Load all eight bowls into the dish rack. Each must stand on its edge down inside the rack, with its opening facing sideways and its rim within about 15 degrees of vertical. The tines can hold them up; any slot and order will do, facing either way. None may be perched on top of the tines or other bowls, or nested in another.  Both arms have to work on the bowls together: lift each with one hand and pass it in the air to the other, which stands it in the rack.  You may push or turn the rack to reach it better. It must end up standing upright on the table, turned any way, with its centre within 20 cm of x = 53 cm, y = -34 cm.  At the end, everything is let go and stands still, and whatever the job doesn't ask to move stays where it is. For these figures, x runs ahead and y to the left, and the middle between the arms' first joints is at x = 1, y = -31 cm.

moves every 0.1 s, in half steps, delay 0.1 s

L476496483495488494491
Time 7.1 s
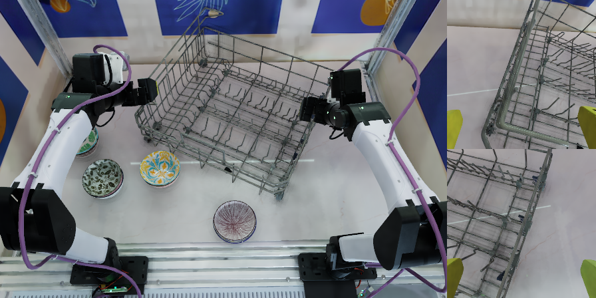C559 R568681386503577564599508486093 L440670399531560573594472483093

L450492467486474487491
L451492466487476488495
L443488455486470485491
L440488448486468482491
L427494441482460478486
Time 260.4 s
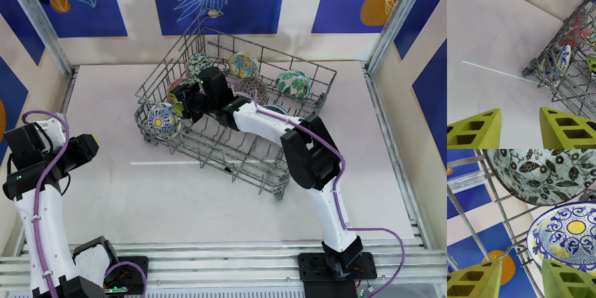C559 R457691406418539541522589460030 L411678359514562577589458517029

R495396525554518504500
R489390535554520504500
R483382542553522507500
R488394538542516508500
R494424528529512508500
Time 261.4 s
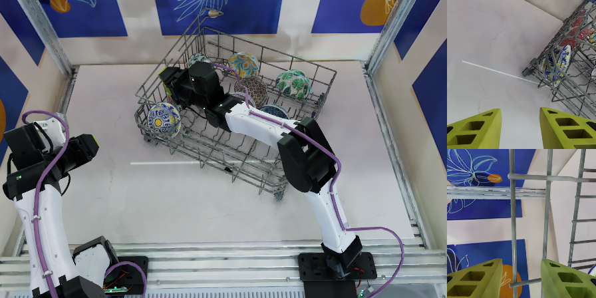C559 R453675412423521561520598491029 L411678359514562577589458517029

R503486505
R502488504
R502492504
R501496502
hold
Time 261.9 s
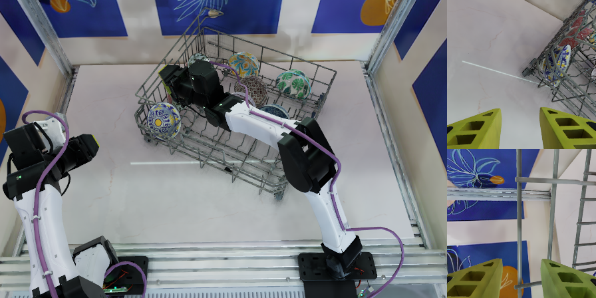C559 R453673413424520562519598492029 L411678359514562577589458517029

hold
hold
R483504515
R466506531
R458514537
R463530532494500496500
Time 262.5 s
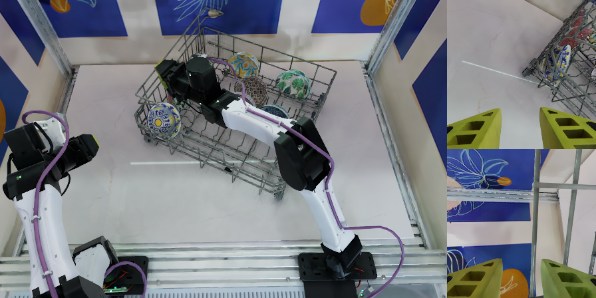C559 R449670416423515562516599496029 L411678359514562577589458517029

R472542521491500491500
R478540514489500492500
R485546505488500490490
R490556498487500488490
R493558495486500487495
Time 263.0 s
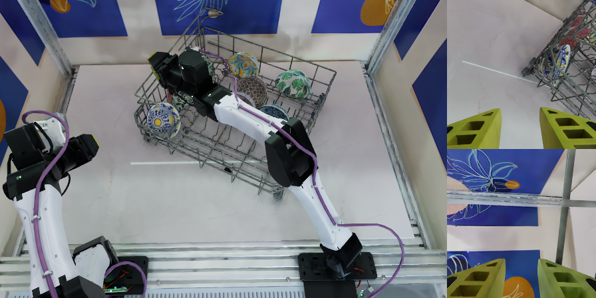C559 R445668422423511563513599498022 L411678359514562577589458517029

R495552494487498488500
R495552494487498488500
R495552494487498488500
R495552494487498488493
R495552494488498490493
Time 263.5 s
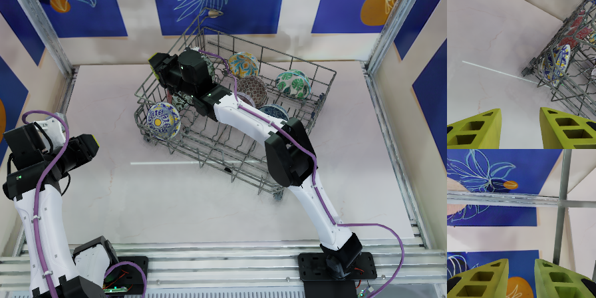C559 R445669422424512563514599497018 L411678359514562577589458517029

R495548494489498492500
R495542494491498491500
R495540496492498493500
R497538495492500493500
R495536496492498493488
R495534496492500493488
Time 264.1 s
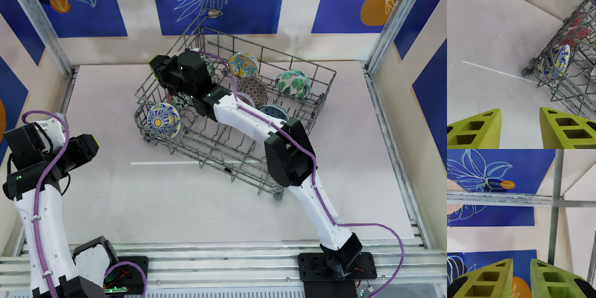C559 R445670422424515563515599496007 L411678359514562577589458517029

R495528496494498496500
R495522496
R495522496
R495522496
R497522495
R498524492
R501524488496498497500
R502524486495496496500
R505524479495496496500
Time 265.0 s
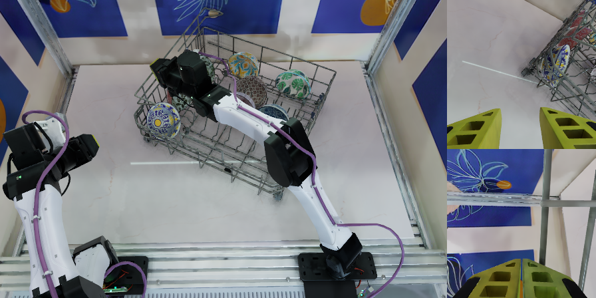C559 R445671421424515563516599495000 L411678359514562577589458517029

R508522476494494496500
R511522470493494495500
R513520469493492495500
R514514466495492494500
R514510466495490496500
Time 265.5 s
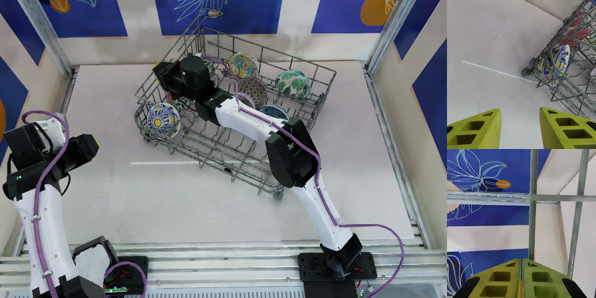C559 R447673420424515563516599495000 L411678359514562577589458517029

R513504464495490496500
R512474467501490502500
R513406478517492516500
R514370484524492526500
R513352491528494528500
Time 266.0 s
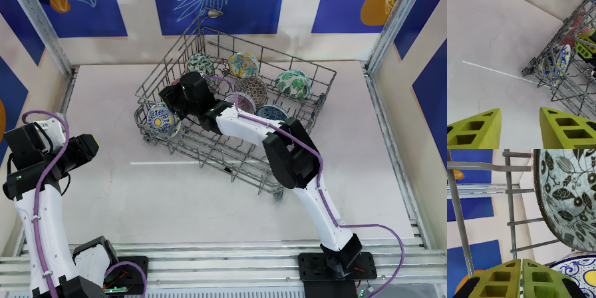C559 R449695413425537555531593480000 L411678359514562577589458517029

R508326498532496531500
R506312504535498534500
R505316506535498534500
R505316506535498534500
R505316506535498534500
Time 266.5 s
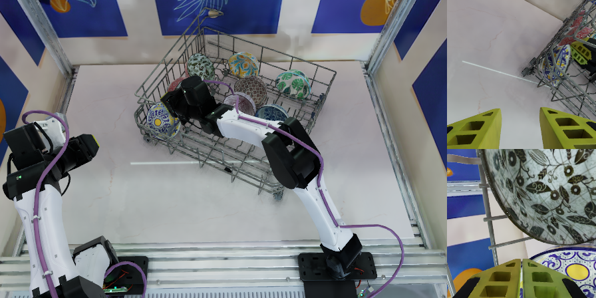C559 R449698411425539554532592479000 L411678359514562577589458517029

R505320506534498532500
R505342504531500529500
R506378499525498523500
R509424495517498516500
R509466495511498508500
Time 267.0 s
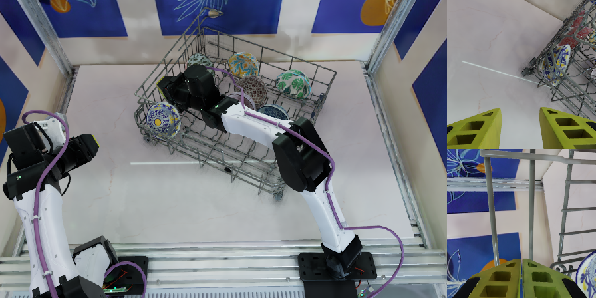C559 R449678410420523556522597490000 L411678359514562577589458517029

R509492495505498504500
R512494496
R510486497505500504500
R511472499508500507500
R511466499509500509500
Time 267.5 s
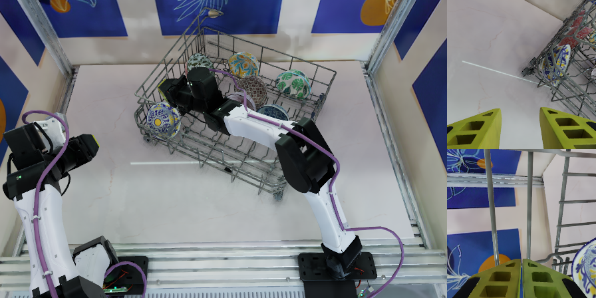C559 R450679408420524554522597490000 L411678359514562577589458517029

R511470499508500507500
R511474499505500506500
R508476503505500506500
R507478505505500506500
R506478508505502506500
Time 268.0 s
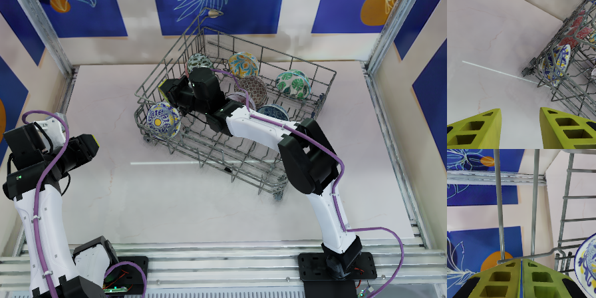C559 R451678406419523553522597491000 L411678359514562577589458517029

R506480508505502506500
R506480508505502506500
R505482506505502504500
R503486505
R501490502
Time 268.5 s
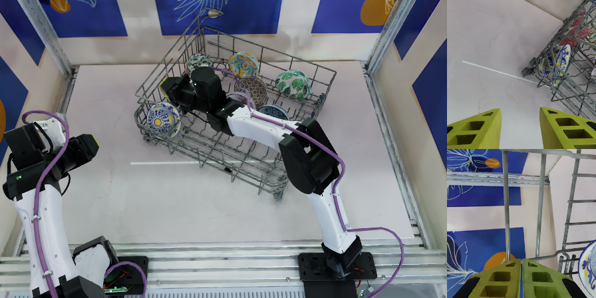C559 R452676407418520554520598493000 L411678359514562577589458517029

hold
hold
hold
R522500491493502495514 L516480514497508508500
R546500484487506491508 L532458528495514516500
R554502479485506488505 L536450536494516519500
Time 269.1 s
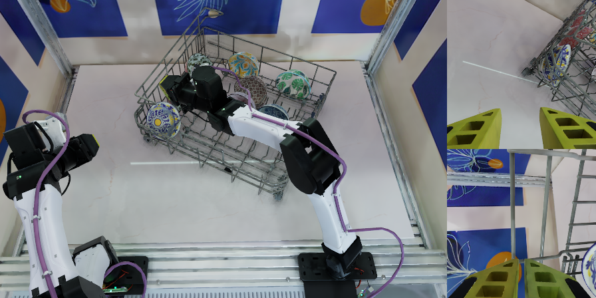C559 R453675407419520555519598493007 L413677360515562577590460515029

R560512485478508484504 L536450540492516524500
R562534489472510481507 L534470541487514527500
R554556491469510478500 L533476535486512525500
R558570491462510474507 L533476539489512528500
R563572491460512475507 L534478541491514531500
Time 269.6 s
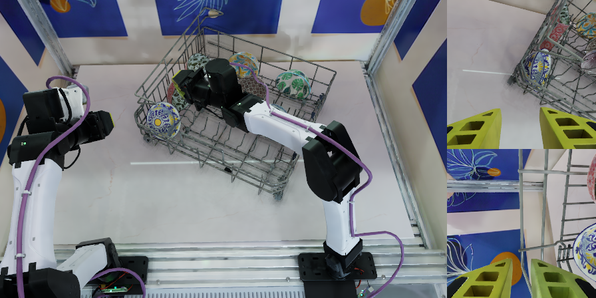C559 R464670404422527556524596487015 L423667370518566573596471502029

R563566491463512476500 L533480539493514530500
R569562490462514479508 L535484543492516533500
R572562488461514477508 L539486545493516535500
R568562488462512479500 L539488545494516532500
R574564487462514479500 L541494546495516534500
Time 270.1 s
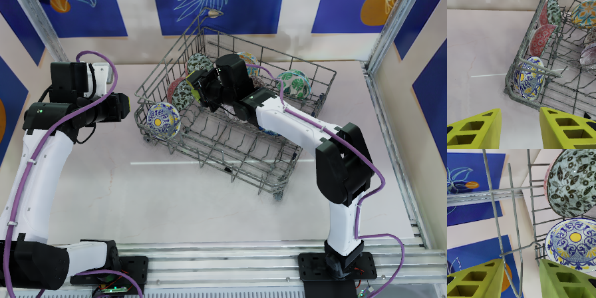C559 R475674404429542556531591472027 L434662380517570569598486489029

R578566485461514480500 L542498548495516534500
R571564482461512481500 L541498546495516534500
R575562480460514482500 L544504547495518534500
R579564478459514481500 L547510548496520536500
R573564476460512482500 L545512544495518534500
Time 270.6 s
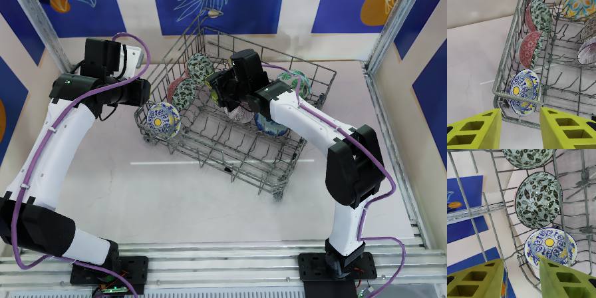C559 R489678405438555555535583457027 L445660390515573567597501477029

R578562476459514485500 L548520545495520534500
R579560474459514485500 L549526547494520537500
R573556472460514487500 L546526542496518536500
R551550472466510490500 L549534543496520536500
R526542471474504493500 L545540540496520536500
